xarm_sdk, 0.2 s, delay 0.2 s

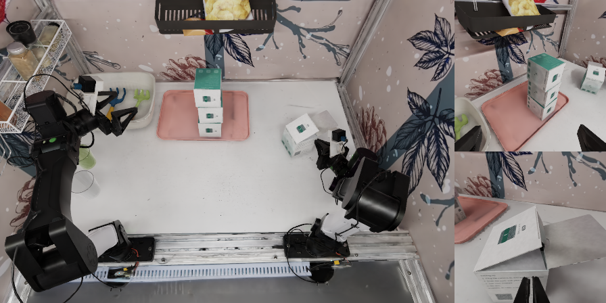R 325 -351 111, 92 33 -23, 33 -94 -2, 2. L 331 262 319, 71 -68 -19, -68 -73 2, 88. Camera -172 -15 867, 53 -2 -85, -2 -100 1
right.set_servo_cartesian([324.9, -350.6, 110.9, -174.4, -76.5, 13.9])
right.set_gripper_position(17)
left.set_servo_cartesian([330.6, 262.3, 319.1, 172.5, -79.2, -35.8])
left.set_gripper_position(845)

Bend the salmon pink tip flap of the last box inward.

right.set_servo_cartesian([327.4, -351.0, 111.0, -177.2, -77.1, 16.7])
right.set_gripper_position(24)
left.set_servo_cartesian([330.6, 262.2, 319.2, 172.6, -79.2, -35.9])
left.set_gripper_position(850)
